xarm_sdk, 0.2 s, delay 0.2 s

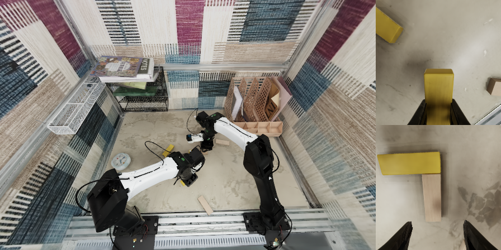R 379 -41 67, -2 16 -99, 100 -3 -2, 67. L 191 56 70, 10 -13 -99, -78 -63 0, 29. Camera -43 58 797, 63 -1 -78, -3 -100 -1
right.set_servo_cartesian([378.9, -40.9, 66.6, -178.8, -9.1, 87.9])
right.set_gripper_position(618)
left.set_servo_cartesian([191.4, 56.3, 69.7, 179.9, -9.6, -51.1])
left.set_gripper_position(267)

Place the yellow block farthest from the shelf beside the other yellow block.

right.set_servo_cartesian([408.8, -109.8, 87.7, -179.4, -9.3, 82.8])
right.set_gripper_position(626)
left.set_servo_cartesian([205.3, 48.5, 76.4, 180.1, -8.9, -28.6])
left.set_gripper_position(167)
